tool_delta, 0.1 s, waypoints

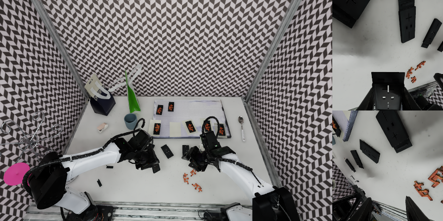R 89 787 333, -57 80 21, 63 59 -50, 46. L -72 797 325, 47 88 6, 84 -47 28, 38. Camera 881, -1 77 64, 100 2 0

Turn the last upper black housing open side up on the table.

R507541500457516519501 L489464516546511483496
